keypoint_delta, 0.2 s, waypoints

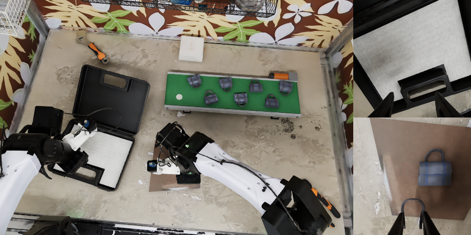R 40 819 144, -5 100 -3, -1 3 100, 26. L -286 785 186, 12 98 14, 78 -1 -63, 55. Camera 875, 1 93 37, 100 -1 0

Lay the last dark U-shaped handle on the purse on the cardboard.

R469501516507501516507498496 L500500500497500503503500497
